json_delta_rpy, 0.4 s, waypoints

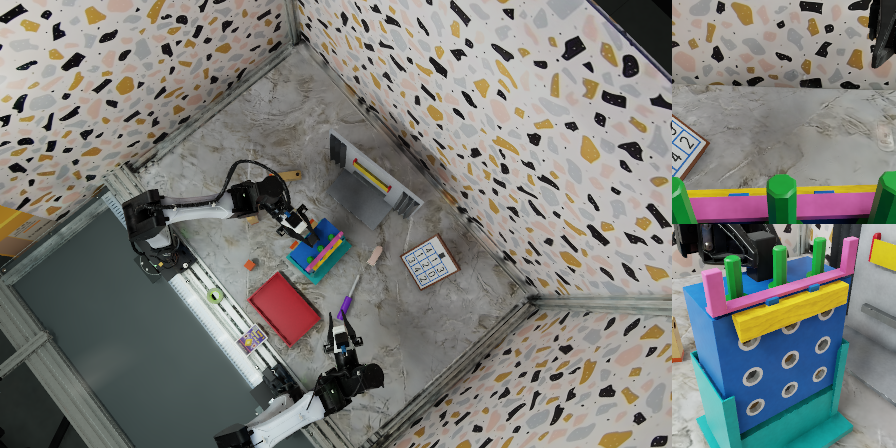R 262 -207 232, 46 87 -17, 89 -46 1, 28. L 344 -12 242, 11 -98 -15, -99 -11 0, 22. Camera 289 -169 1508, 10 12 -99, 76 -65 0

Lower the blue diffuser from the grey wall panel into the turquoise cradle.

{"right": {"position": {"x": -0.1, "y": 0.1, "z": 0.0}, "rotation": {"roll": -0.3, "pitch": 0.1, "yaw": -0.2}}, "left": {"position": {"x": 0.0, "y": 0.0, "z": -8.0}, "rotation": {"roll": -0.4, "pitch": -0.8, "yaw": -0.1}, "grip": 0.00}}
